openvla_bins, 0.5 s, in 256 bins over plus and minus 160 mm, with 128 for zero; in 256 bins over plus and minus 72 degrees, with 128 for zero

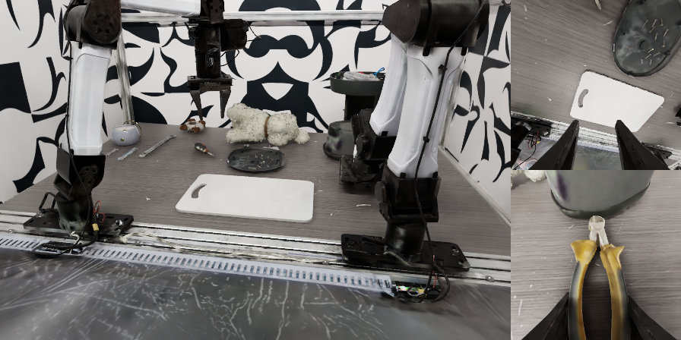R 263 24 914, 12 31 94, 99 7 -15, 61. L -107 -139 875, 1 92 40, 98 -8 16, 44. Camera 393, 0 -92 -39

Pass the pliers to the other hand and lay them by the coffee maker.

128 113 120 128 128 128 220 128 128 128 128 128 128 119
